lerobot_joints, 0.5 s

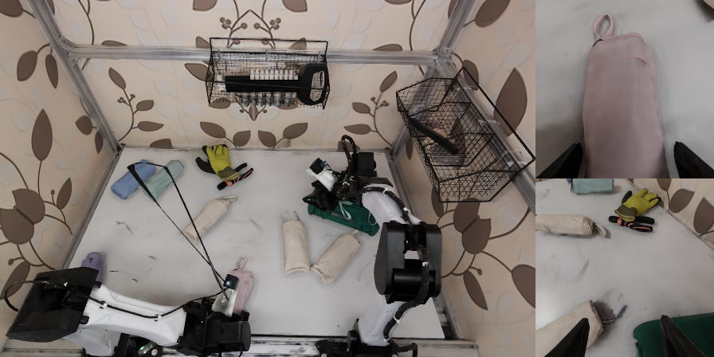R joints -2 100 72 -28 -46 -46, 417 -195 151, 40 71 -58, 87 -50 -2, 62. L joints -90 88 40 -29 -37 -66, 103 34 35, 59 -19 -79, -31 -95 0, 78. Camera -142 -67 885, 64 1 -77, 2 -100 0
{"right_j1.pos": -1.6, "right_j2.pos": 100.0, "right_j3.pos": 72.0, "right_j4.pos": -28.3, "right_j5.pos": -45.8, "right_j6.pos": -46.1, "right_grip.pos": 64, "left_j1.pos": -89.7, "left_j2.pos": 88.3, "left_j3.pos": 40.3, "left_j4.pos": -29.0, "left_j5.pos": -37.0, "left_j6.pos": -66.3, "left_grip.pos": 81}

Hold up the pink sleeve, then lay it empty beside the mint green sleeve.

{"right_j1.pos": -1.5, "right_j2.pos": 99.7, "right_j3.pos": 71.9, "right_j4.pos": -28.2, "right_j5.pos": -45.6, "right_j6.pos": -45.8, "right_grip.pos": 64, "left_j1.pos": -88.8, "left_j2.pos": 90.6, "left_j3.pos": 38.0, "left_j4.pos": -24.4, "left_j5.pos": -37.0, "left_j6.pos": -65.5, "left_grip.pos": 80}
